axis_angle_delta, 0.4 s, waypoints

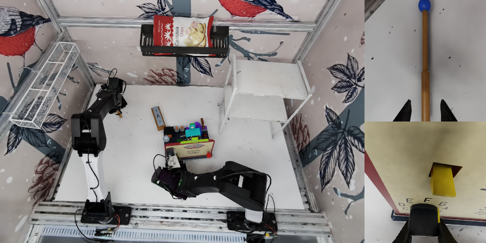R 240 26 56, 85 8 -52, 19 -97 15, 30. L 532 372 59, 39 33 -86, 64 -77 0, 34. Camera -108 -19 932, 54 2 -84, 4 -100 0

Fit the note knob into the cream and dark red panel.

right position: 0.1 0.0 0.1; rotation: 0.67 -0.47 -0.57 0.8; gripper: 4.9
left rotation: -0.21 0.97 -0.12 0.1
